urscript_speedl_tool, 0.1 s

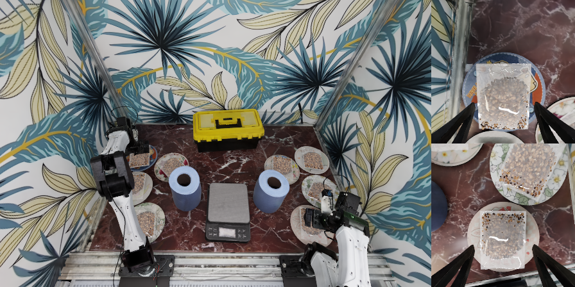R 423 813 251, 7 93 35, 98 0 -19, 93. L -395 828 596, -6 95 32, 98 0 19, 93. Camera 880, 1 78 62, 100 -1 0

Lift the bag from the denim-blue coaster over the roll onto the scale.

speedl(in_tool([0.019, 0.001, -0.050, 0.01, 0.03, 0.00]), a=5) # right
rq_move(0) # right
speedl(in_tool([-0.012, 0.001, 0.037, 0.00, 0.00, 0.00]), a=5) # left
rq_move(0) # left
